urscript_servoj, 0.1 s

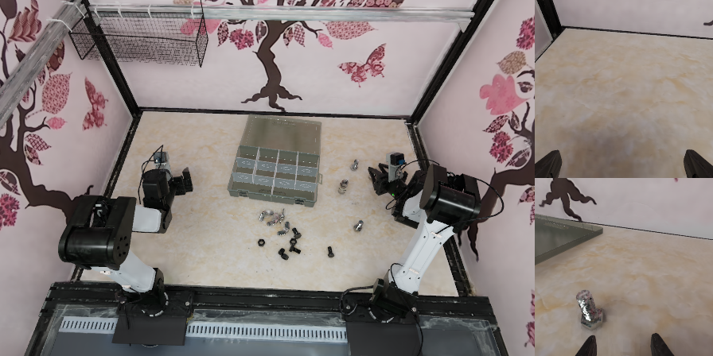R joints -22 122 40 61 -44 -13, 446 -365 57, 89 38 -24, 39 -92 -3, 37. L joints 0 89 21 46 -6 -4, 387 321 93, 91 10 -39, 12 -99 1, 88. Camera -161 0 897, 55 1 -83, 3 -100 0
servoj([-0.3918, 2.1330, 0.7008, 1.0733, -0.7706, -0.2234]) # right
rq_move(148) # right
servoj([-0.0080, 1.5609, 0.3648, 0.8002, -0.1010, -0.0775]) # left
rq_move(0) # left

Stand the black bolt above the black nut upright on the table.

servoj([-0.3757, 1.8788, 0.6958, 0.6767, -0.7181, -0.1829]) # right
rq_move(145) # right
